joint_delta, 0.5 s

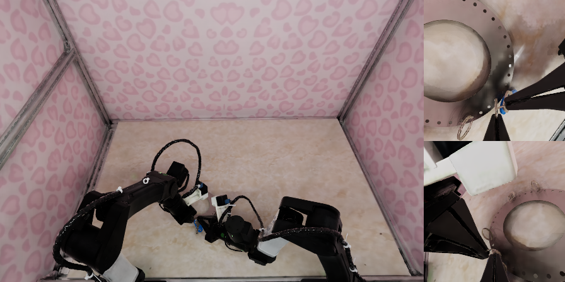R joints 64 119 36 66 8 42, 221 104 43, 53 79 -31, 52 -59 -61, 2. L joints -23 92 50 -45 22 26, 220 142 41, -10 -36 -93, -75 -59 31, 2. Camera -123 56 879, 64 1 -77, -1 -100 -1

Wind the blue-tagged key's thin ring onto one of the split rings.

R504496502488513503498 L504492501491504503499
